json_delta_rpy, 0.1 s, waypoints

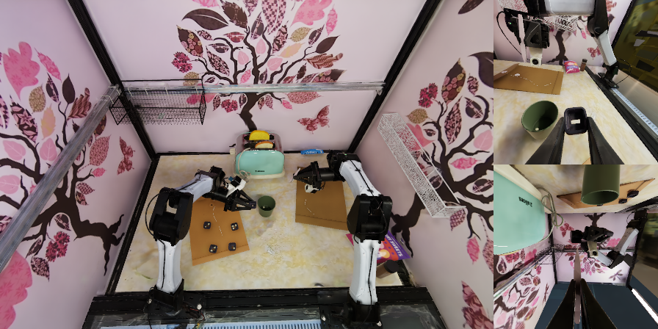R 457 -125 217, -3 99 -16, -100 -3 1, 9. L 342 66 163, -20 -97 -16, -96 17 20, 31. Camera -85 39 907, 65 5 -76, 8 -100 0

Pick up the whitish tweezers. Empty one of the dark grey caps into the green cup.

{"right": {"position": {"x": 0.0, "y": 0.6, "z": 0.7}, "rotation": {"roll": -0.1, "pitch": 0.1, "yaw": 0.3}, "grip": 0.00}, "left": {"position": {"x": 15.3, "y": 41.5, "z": -4.7}, "rotation": {"roll": 3.6, "pitch": -5.4, "yaw": 5.8}, "grip": 0.22}}
